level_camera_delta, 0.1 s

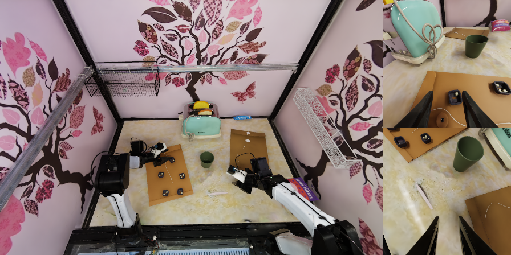R 224 804 333, -46 81 37, 44 -15 88, 37. L -145 834 504, 84 36 39, 39 9 -92, 52. Camera 907, 0 76 65, 100 0 0

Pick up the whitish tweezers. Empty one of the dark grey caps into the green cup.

R478511479490475491499 L508510488498514498499
